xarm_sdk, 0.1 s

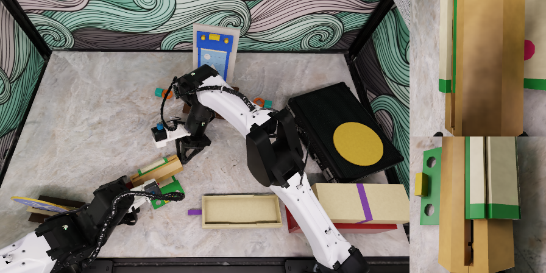R 299 49 39, -55 35 -76, 81 46 -37, 24. L 211 191 41, 72 -8 -69, -66 -39 -64, 55. Camera 11 -5 708, 47 -1 -88, 0 -100 1
right.set_servo_cartesian([298.9, 48.5, 39.2, -154.4, -32.3, 105.5])
right.set_gripper_position(215)
left.set_servo_cartesian([210.7, 190.5, 41.4, -137.2, -19.5, -76.8])
left.set_gripper_position(496)

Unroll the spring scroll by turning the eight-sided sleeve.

right.set_servo_cartesian([294.2, 42.9, 40.2, -152.5, -30.9, 104.5])
right.set_gripper_position(0)
left.set_servo_cartesian([209.7, 192.3, 36.4, -137.2, -19.6, -77.5])
left.set_gripper_position(120)
